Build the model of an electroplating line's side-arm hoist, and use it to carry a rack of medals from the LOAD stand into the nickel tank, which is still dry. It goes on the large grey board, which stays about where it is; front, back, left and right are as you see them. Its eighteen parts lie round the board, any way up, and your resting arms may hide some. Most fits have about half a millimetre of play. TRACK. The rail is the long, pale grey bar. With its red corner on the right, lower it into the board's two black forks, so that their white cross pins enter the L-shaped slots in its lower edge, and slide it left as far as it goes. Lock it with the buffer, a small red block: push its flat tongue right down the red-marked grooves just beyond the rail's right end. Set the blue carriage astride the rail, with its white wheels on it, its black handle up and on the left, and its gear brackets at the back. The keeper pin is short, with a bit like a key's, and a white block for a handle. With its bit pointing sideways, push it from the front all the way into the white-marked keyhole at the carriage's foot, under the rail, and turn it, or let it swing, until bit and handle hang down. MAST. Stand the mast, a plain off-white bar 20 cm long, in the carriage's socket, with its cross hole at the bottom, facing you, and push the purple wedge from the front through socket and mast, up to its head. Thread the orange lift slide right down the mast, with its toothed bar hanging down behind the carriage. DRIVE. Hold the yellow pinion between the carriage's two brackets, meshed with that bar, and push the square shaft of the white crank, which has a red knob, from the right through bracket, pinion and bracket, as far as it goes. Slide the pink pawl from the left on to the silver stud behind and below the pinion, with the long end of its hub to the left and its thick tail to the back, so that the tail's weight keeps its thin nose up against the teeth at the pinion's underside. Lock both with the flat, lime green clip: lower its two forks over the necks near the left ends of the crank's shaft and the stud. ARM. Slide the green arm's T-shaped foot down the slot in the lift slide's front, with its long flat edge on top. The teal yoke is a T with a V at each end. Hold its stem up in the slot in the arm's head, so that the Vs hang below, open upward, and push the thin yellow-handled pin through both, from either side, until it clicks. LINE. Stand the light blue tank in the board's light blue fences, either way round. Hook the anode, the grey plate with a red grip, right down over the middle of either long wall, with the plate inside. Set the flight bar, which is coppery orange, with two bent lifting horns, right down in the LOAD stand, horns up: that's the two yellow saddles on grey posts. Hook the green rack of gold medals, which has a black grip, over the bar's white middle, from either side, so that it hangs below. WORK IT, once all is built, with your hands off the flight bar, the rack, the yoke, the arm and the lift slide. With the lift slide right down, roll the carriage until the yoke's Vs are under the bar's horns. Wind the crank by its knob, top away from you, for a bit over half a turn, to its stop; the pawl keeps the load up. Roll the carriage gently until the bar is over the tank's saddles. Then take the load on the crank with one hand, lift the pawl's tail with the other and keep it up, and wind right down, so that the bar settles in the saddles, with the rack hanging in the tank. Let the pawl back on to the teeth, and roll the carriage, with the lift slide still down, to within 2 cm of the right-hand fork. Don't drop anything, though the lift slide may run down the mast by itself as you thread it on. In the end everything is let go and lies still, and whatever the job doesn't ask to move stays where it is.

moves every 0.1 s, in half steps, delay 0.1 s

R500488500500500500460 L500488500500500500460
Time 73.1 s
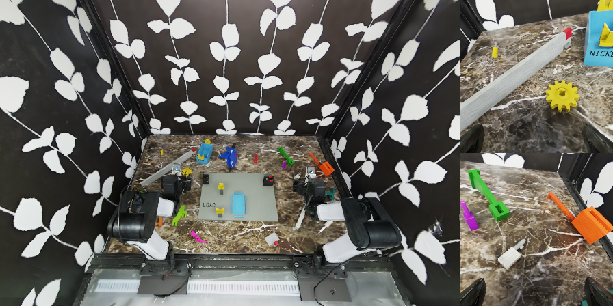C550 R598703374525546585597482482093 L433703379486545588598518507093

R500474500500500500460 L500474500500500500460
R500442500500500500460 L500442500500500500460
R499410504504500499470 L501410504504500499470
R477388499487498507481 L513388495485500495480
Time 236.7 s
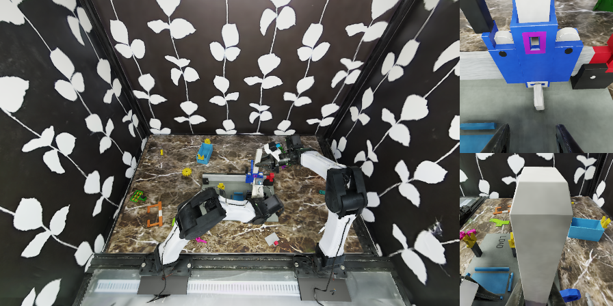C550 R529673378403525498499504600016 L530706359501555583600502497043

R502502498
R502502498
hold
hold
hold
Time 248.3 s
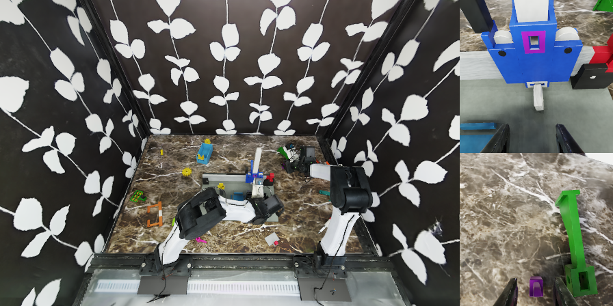C550 R577709405471571564591501541032 L530706359501555583600502497043

R500500500500500500468
R500500500500500500489
hold
hold
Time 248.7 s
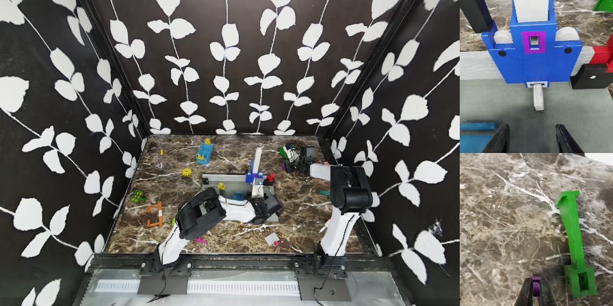C550 R577709406471571565591500541005 L530706359501555583600502497043

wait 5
R500488498 L502492491500502502500
R500474498 L504484483503504503500
R498442502502500502496 L509468465506512507500
R497414507506500501496 L514450450513520512500
R485374495504500511496 L515426437520530518500
R472344484504498520496 L517410435527536521500
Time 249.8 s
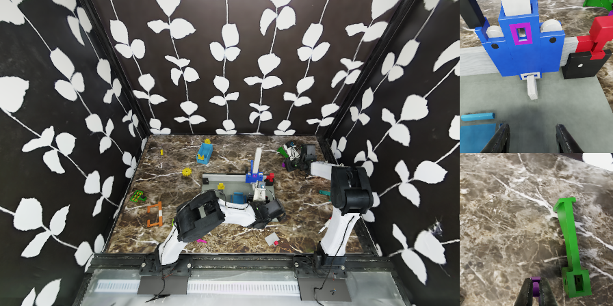C550 R577705407471570565591501541005 L532704353506555584599506489043

R454354447486498532496 L515402437534540523500
R440382413470498541496 L513402438536542525500
R434428383451498547496 L507404437541540528500
R433458369439500548496 L505404438543540528500
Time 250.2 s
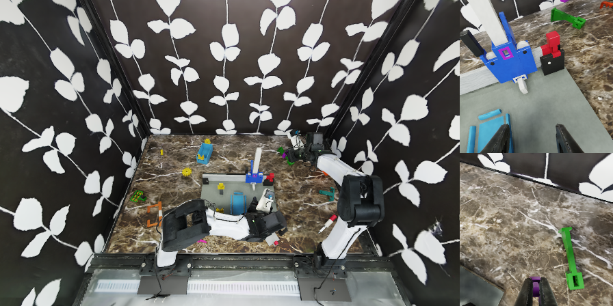C550 R571682403462567564591513540005 L535693341520545587593520469043

R438472364434502547496 L499402437545536527500
R441470361434504545496 L493402438547534527500
R445464360434506543496 L485402442549532526500
R446458362435506541496 L480404443549530526500
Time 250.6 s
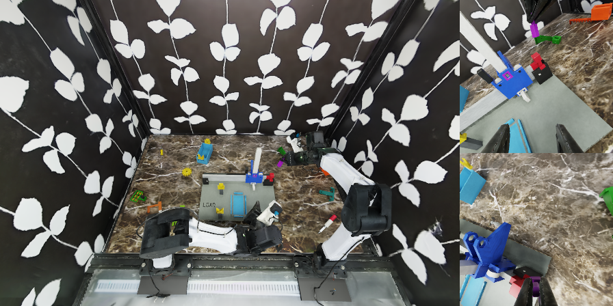C550 R563679387449573545586542530005 L534682329534532589579541455043

R448454362435508541496 L475410452546524525500
R449452360433508539496 L477416458543520521500
R451450359432510537496 L478428472538514516500
R451448359432510535496 L480438482534512513500
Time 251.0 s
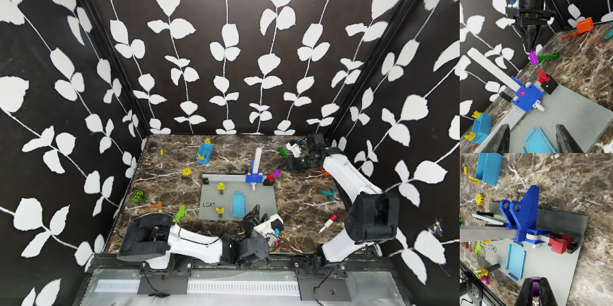C550 R556675370438574526578562511005 L531671320544518588565561455043

R450446362431512533496 L489450498524508509500
R450446363431512531496 L495458507519506504500
R452452371435512528496 L502468508512504499500
R453460379436512526496 L500478502507504496500
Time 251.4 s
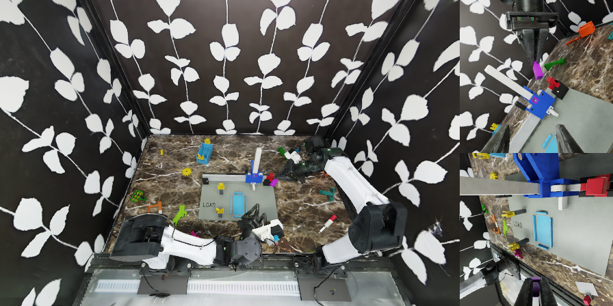C550 R548669354429569509568572488005 L529667319547511588558571460043

R454476393443510520496 L500482502503502495500
R457488403448510517496 L500486502501502496500
R461496424460508513496 L500488502501502494500
R469500443470506511496 L500488502501502494500
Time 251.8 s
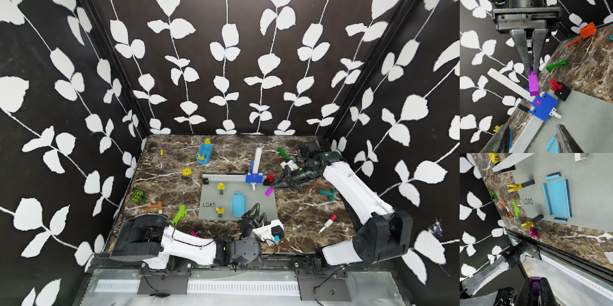C550 R541666341423564497562572468005 L529666319547510588557573461043

R480496465484504510496 L500488502501502494500
R491494475490504508496 L500492500
R496490480493502508496 L500494500
R498488480495500505496
